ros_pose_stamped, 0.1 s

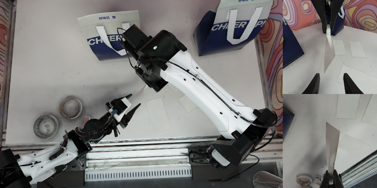R 278 -63 177, 0 1 -100, -76 -65 -1, 8. L 215 3 121, 62 -75 -24, -77 -64 -1, 43. Camera 128 -26 773, 17 0 -99, -4 -100 -1
right_pose: {position: {x: 0.2775, y: -0.0635, z: 0.1769}, orientation: {x: -0.908, y: 0.419, z: 0.002, w: 0.006}}
right_gripper: {position: 0.0082}
left_pose: {position: {x: 0.2149, y: 0.0033, z: 0.1213}, orientation: {x: 0.710, y: -0.338, z: 0.561, w: 0.259}}
left_gripper: {position: 0.0433}

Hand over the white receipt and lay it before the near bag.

right_pose: {position: {x: 0.2730, y: -0.0632, z: 0.1751}, orientation: {x: -0.904, y: 0.427, z: 0.006, w: -0.005}}
right_gripper: {position: 0.0000}
left_pose: {position: {x: 0.2370, y: -0.0244, z: 0.1352}, orientation: {x: 0.697, y: -0.330, z: 0.577, w: 0.269}}
left_gripper: {position: 0.0436}
